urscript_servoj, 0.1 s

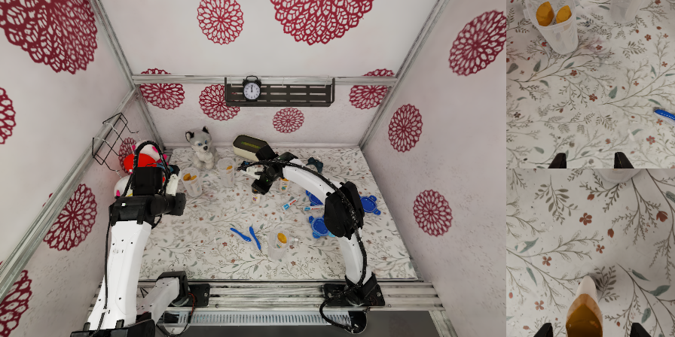R joints 35 126 110 -54 -12 -23, 394 30 124, 19 38 -90, 89 -46 0, 47. L joints 3 57 67 -66 7 9, 240 302 261, 57 -8 -82, -14 -99 0, 31. Camera -130 53 879, 64 0 -77, 0 -100 0
servoj([0.6191, 2.1948, 1.9277, -0.9439, -0.2058, -0.4006]) # right
rq_move(126) # right
servoj([0.0538, 0.9929, 1.1706, -1.1574, 0.1190, 0.1657]) # left
rq_move(169) # left

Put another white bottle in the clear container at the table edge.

servoj([0.6315, 2.1938, 1.9008, -0.9178, -0.1891, -0.3874]) # right
rq_move(122) # right
rq_move(171) # left
